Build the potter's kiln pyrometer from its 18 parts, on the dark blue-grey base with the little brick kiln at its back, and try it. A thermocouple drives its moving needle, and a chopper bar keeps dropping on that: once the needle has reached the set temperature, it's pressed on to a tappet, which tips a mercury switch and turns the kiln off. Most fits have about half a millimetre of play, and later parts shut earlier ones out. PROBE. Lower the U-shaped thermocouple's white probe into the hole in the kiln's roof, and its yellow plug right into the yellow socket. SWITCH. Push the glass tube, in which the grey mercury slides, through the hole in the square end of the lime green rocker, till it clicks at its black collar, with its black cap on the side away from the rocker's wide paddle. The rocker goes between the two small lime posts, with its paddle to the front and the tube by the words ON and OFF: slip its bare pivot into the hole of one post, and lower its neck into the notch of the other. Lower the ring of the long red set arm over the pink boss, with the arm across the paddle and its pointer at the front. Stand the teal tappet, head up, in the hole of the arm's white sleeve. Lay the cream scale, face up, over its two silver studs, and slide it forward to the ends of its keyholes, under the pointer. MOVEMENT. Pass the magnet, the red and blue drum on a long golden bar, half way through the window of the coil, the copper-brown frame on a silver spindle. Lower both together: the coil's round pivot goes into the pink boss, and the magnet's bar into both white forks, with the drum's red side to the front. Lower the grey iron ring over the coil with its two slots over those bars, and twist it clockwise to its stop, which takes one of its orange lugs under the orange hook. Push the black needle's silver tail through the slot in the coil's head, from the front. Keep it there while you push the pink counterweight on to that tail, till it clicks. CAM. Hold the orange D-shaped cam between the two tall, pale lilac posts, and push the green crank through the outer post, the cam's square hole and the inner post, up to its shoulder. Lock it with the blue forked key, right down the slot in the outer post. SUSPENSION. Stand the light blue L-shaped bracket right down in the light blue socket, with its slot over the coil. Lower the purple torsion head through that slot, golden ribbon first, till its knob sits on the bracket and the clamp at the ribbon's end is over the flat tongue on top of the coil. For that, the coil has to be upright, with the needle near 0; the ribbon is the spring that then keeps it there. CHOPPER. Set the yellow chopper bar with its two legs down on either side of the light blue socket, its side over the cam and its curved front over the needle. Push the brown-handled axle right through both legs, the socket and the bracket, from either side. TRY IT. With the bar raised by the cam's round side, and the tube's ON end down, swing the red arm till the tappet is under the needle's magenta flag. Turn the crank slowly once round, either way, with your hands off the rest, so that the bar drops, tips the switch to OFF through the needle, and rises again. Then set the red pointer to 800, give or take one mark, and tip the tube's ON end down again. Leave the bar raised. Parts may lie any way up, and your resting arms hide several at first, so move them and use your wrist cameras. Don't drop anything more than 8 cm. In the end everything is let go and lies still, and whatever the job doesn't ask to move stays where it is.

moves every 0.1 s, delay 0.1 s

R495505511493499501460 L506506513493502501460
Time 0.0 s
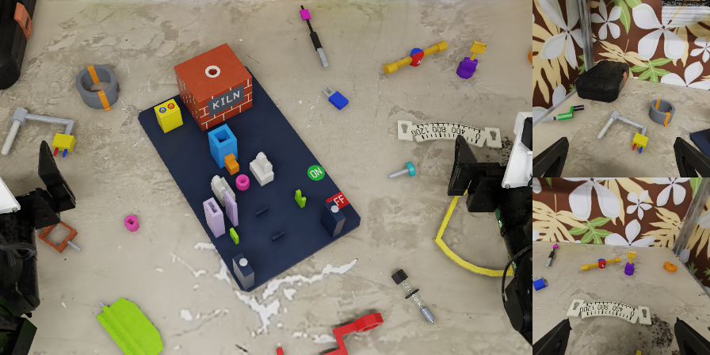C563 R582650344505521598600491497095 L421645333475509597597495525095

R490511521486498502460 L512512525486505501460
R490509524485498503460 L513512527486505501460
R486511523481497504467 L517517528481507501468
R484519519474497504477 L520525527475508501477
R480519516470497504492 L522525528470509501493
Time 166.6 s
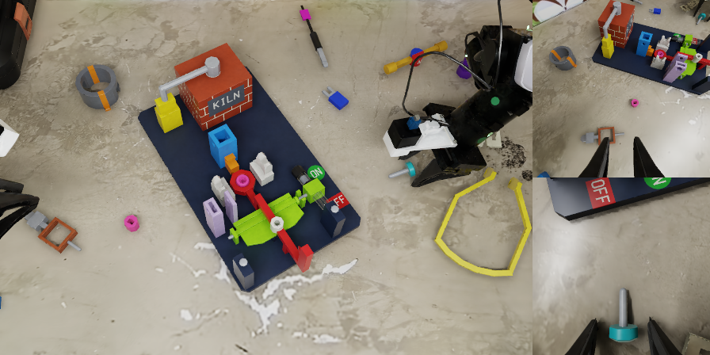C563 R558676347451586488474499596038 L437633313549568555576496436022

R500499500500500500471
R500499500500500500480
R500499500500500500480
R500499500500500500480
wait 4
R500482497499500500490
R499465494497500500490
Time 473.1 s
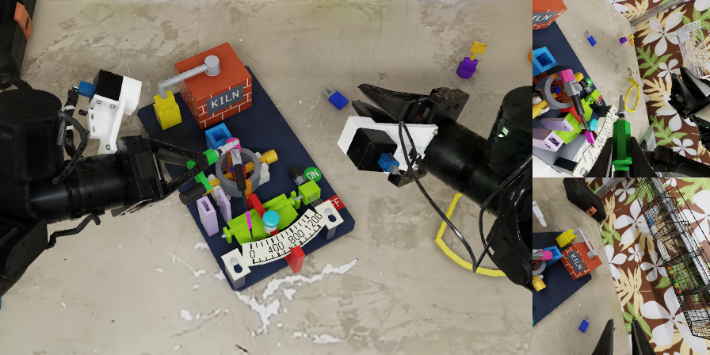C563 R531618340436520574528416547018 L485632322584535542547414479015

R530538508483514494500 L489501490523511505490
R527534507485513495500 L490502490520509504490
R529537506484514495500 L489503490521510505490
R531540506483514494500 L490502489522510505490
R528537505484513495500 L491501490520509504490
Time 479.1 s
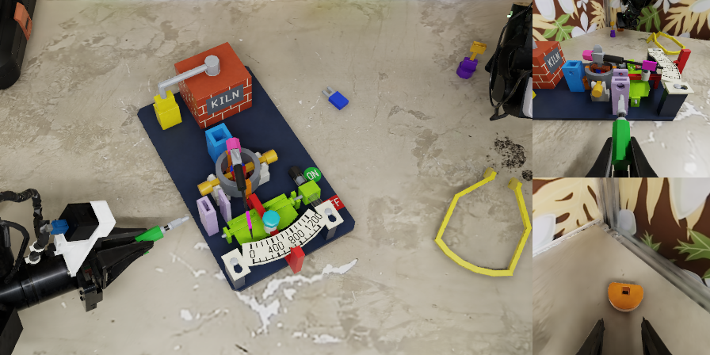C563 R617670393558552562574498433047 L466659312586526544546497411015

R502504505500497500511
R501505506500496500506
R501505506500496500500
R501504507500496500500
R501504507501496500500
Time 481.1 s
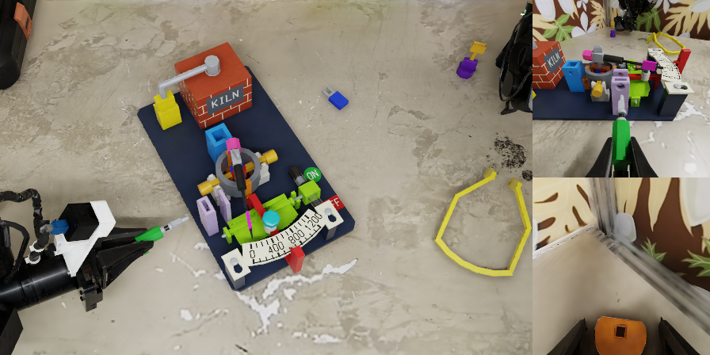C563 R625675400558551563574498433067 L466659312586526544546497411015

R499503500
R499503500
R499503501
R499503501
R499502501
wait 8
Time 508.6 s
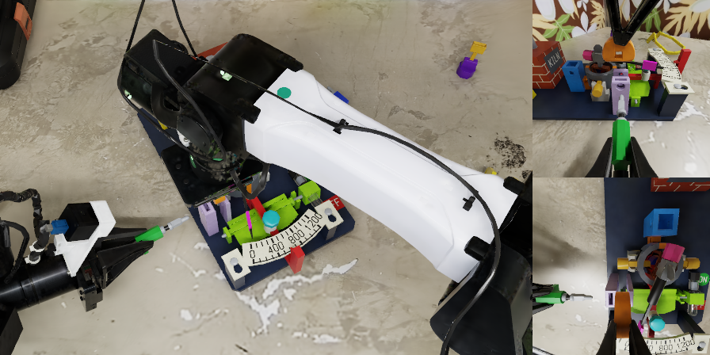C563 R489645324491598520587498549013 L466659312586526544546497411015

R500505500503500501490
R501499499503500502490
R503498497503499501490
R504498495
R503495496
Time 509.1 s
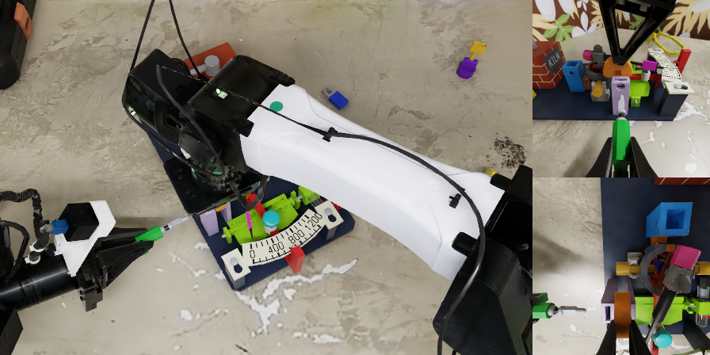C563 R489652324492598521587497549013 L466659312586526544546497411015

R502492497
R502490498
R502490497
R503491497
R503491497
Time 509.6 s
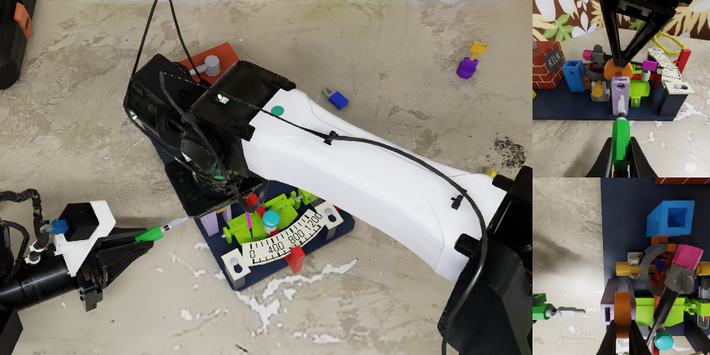C563 R489653324491597521587497549013 L466659312586526544546497411015

R502492497
R501495498
hold
R501503500
R500503500
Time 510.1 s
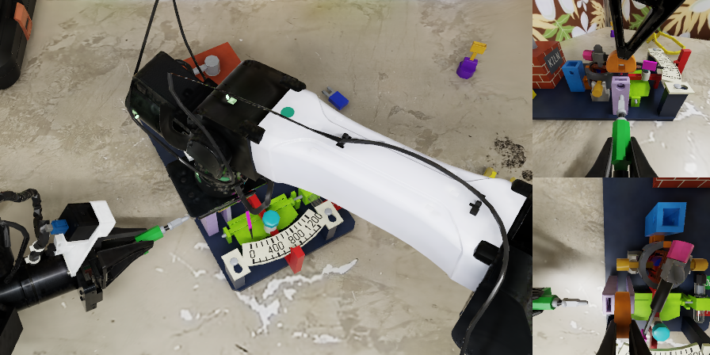C563 R490650323490597523587497550013 L466659312586526544546497411015

R500502501
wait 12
R499502501498502499490
R499503501496503499490
R499504500496502499490
R502506497496502498490
R503505495496501499490
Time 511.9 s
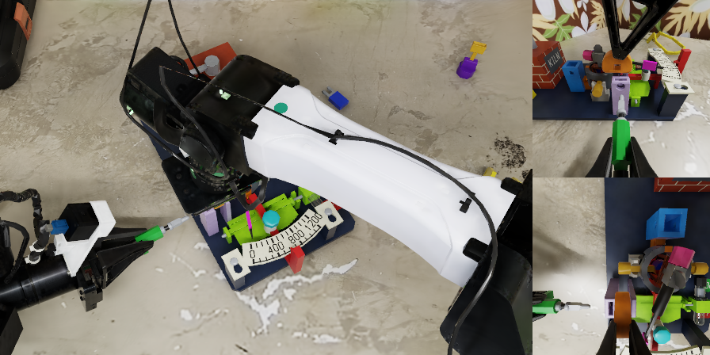C563 R489650324490597523587497550013 L466659312586526544546497411015

R501503496497501500490
R500502497
R500502497
R500502497
R500502498
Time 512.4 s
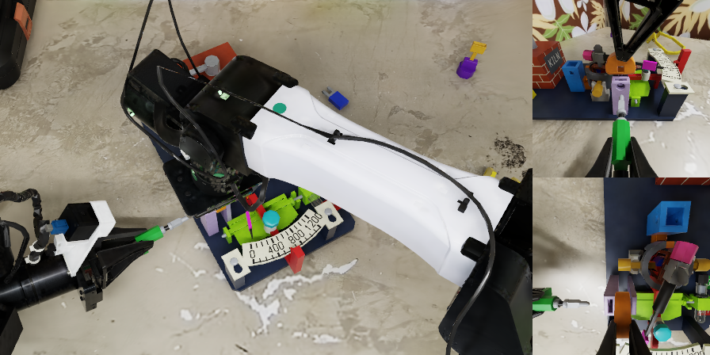C563 R489650323491597521587497550013 L466659312586526544546497411015

R500502499
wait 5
R502501502500501500490
R503501503
R503501503
R502501502
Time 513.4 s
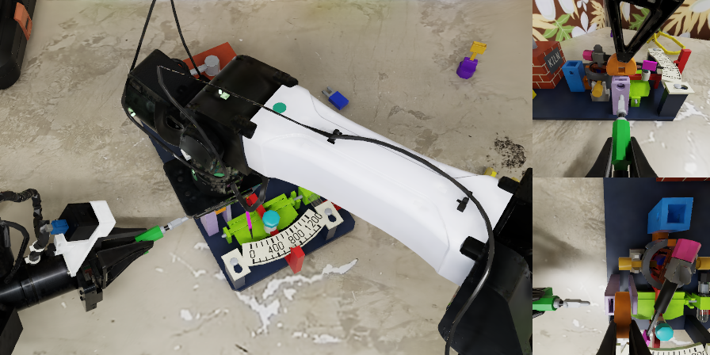C563 R489650323491598520587498549013 L466659312586526544546497411015

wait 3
R499503501500501501490
R498505501501501502490
R498507501
R498507502
R497501503502500503490
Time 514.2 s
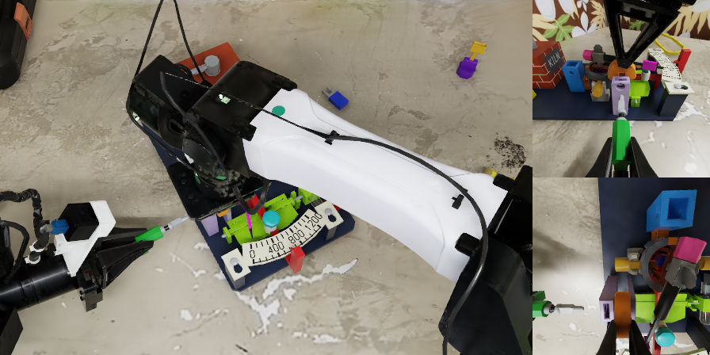C563 R490654323492598519588498548013 L466659312586526544546497411015

R497500502502500503490
R499501501
R500501500
R500500500500500500490
hold
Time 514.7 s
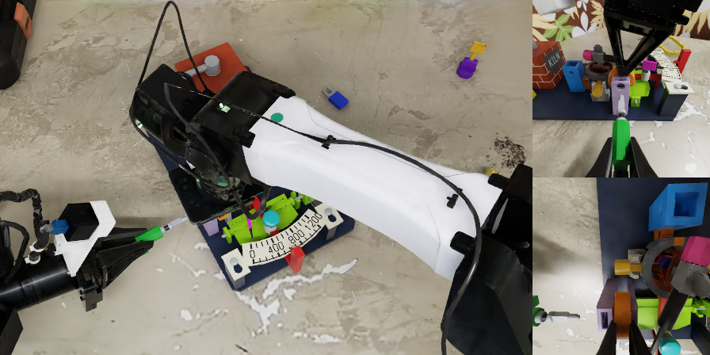C563 R490656323491598519588499548013 L466659312586526544546497411015

hold
hold
R500499500501500501490 L503501502
R499497501502500502490 L505501503501500501490
R500497500502501503490 L507501505
R499496500503501505490 L509500506501499502490
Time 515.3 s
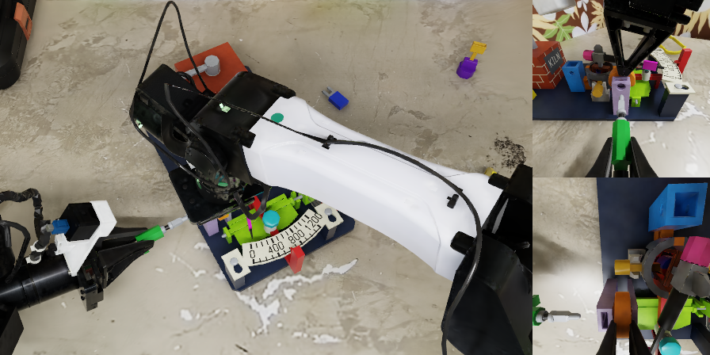C563 R490656323491598519588499548013 L466659312586526544546497411015

R499496501503501504490 L506499507
R499496501502500504490 L503498507
R499496500502500503490 L500498507
R499496500502500503490 L501498505
R499496501 L501498505
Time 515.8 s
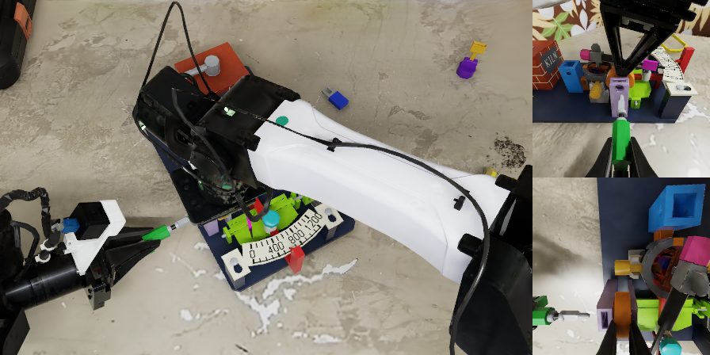C563 R490656323489597521588500547013 L468660312586527544546498411015

R499496500 L501498504
R499496500 L501498504
R499496501 L501499502
R499496501
R499496501
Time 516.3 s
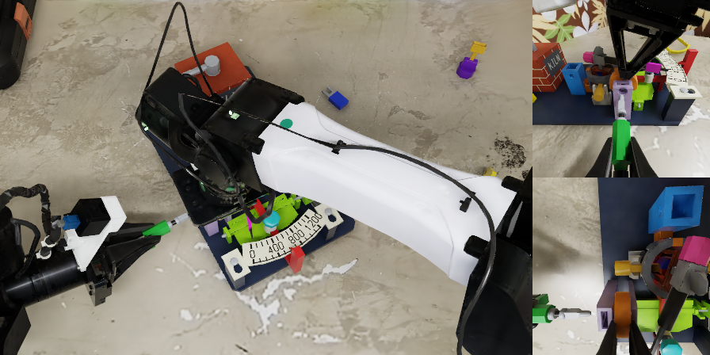C563 R490656323488597522588500547013 L468659314585527545547499412015

R499496501
R500497501
R500496501
R500497501
R499497500
R499497500
R499497500
R499497500
R499497500
R499497500
R499497500
R499497500
R499497500
R500497500
R500497501
R499496501 L502500500
R498495501499500500490 L504500501499500499490
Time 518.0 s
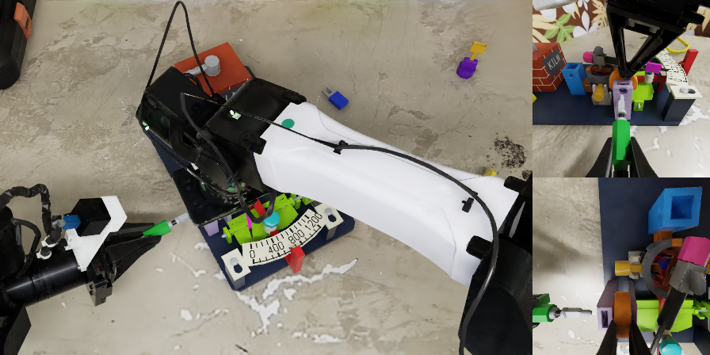C563 R490656323488597522588501547013 L468659314585527545547499412015

R499496501 L503500501
R499497501 L501500502
L499498502
R500502499 L500499502
R500502498 L500499502
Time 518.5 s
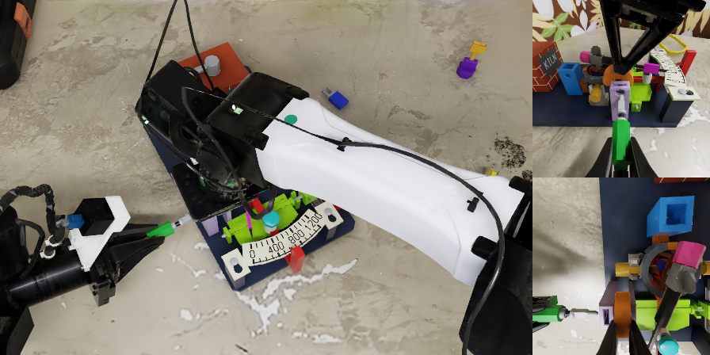C563 R490654324487596523588501547013 L469660313586527544547497412015

R500503499
R501505499
R501506499
R500506499
R500506499
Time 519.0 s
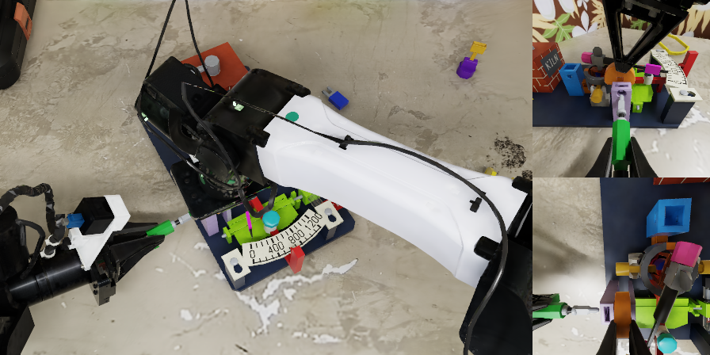C563 R490653324486596523588501547013 L469660314585526545547498412015

R501506499
R501507500
R500506500
R500506499
R500505499
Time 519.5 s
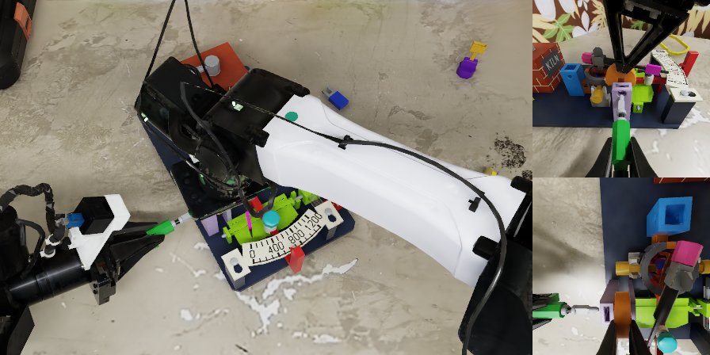C563 R490653324487597522588501547013 L469659314585526545547498412015

hold
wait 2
R500501500499499500490
R500502499497498499490
R500502499497498499490
R499502498498498500490
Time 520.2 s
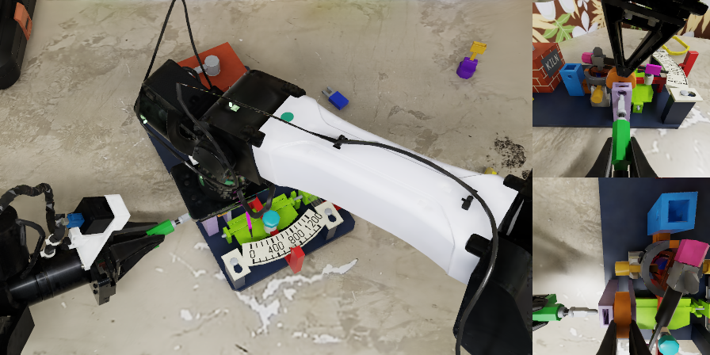C563 R490655324488597521588501547013 L469659314585526545547498412015

R499501498
R499500498
hold
hold
L502500502
L504499504501499500490
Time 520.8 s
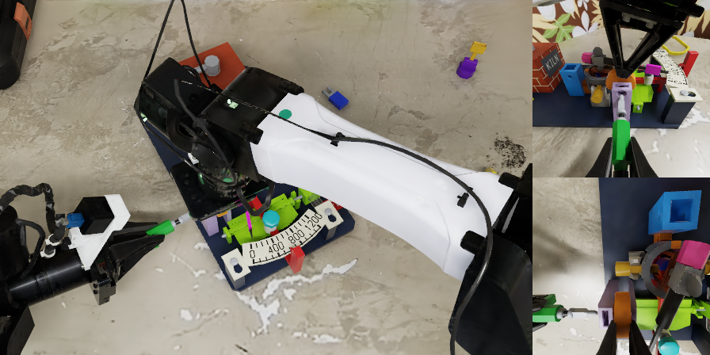C563 R490655324488597519588501547013 L469659314585526545547498412015

L506499505
L506498506
L504498506
L504498506
L505498506
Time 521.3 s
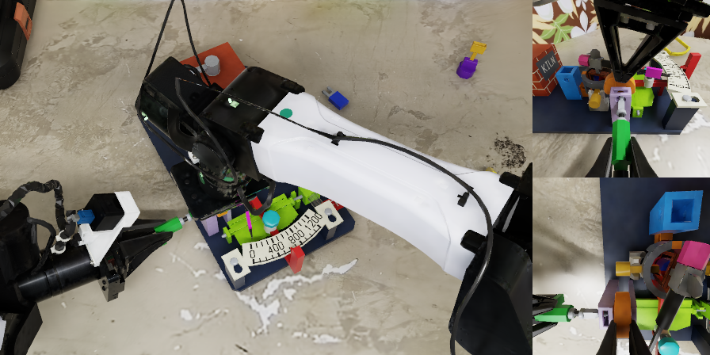C563 R490655324488597519588502548013 L472660315585527545547498412015

L505499505
L505498506
L506499506
L505499505
L506500504499499500490
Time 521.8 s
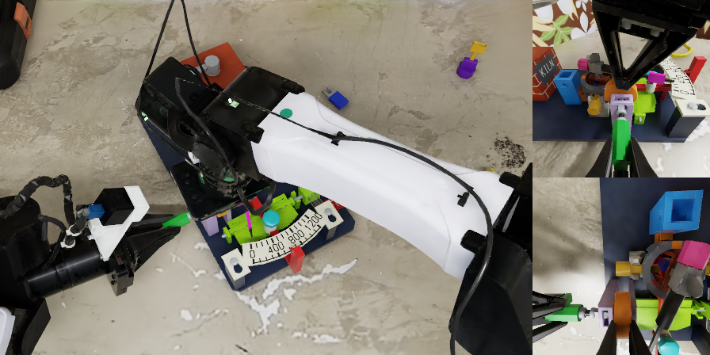C563 R490655324488597519588502548013 L474659317585526545547498412015

L506500503
L506500503
L503501502
hold
hold
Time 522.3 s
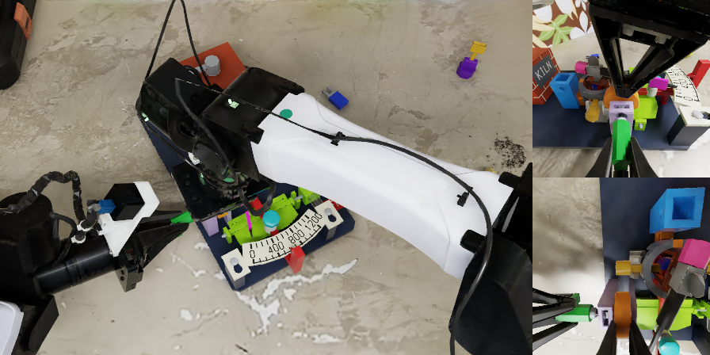C563 R490655323488598518588502548013 L476660318585527545547498412015

hold
hold
R501499500500500499515
R503500500500500498515
R506486497500499499513 L500500500
R508472495499498500500
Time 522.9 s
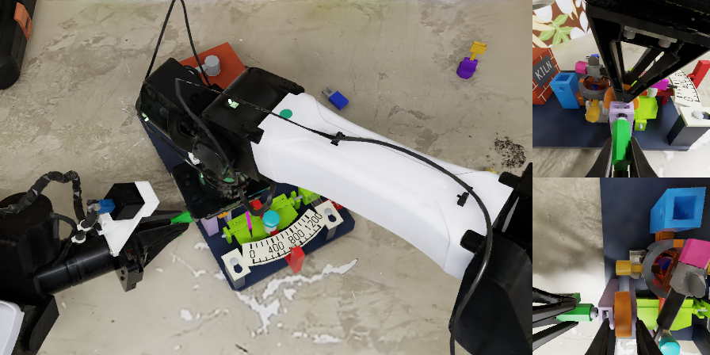C563 R490655323488598518588502548026 L476660318585527545548498412015

R520466501500496503500 L501499502
R528461509501494507500 L503499503
R533464513501494508500 L504499503
R537470514502495508500 L505499503
R535477510502494507500 L505500503
